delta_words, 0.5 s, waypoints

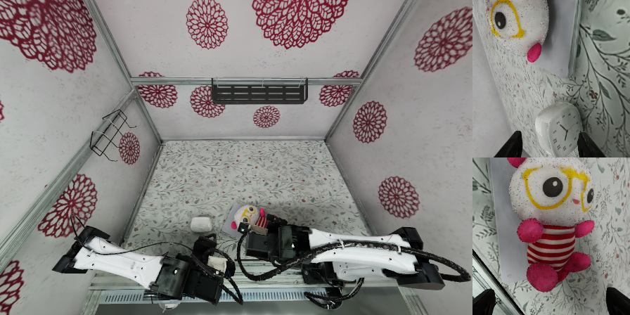R 114 642 169, -4 88 47, 36 -43 83, 93. L -92 671 144, 26 68 69, -24 74 -63, 50. Camera 798, 0 77 64, 100 0 0

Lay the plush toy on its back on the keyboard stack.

R right 5 up 28 away 2 tipaway 1 tipleft 1 close 1 L right 0 tipaway 0 open 1
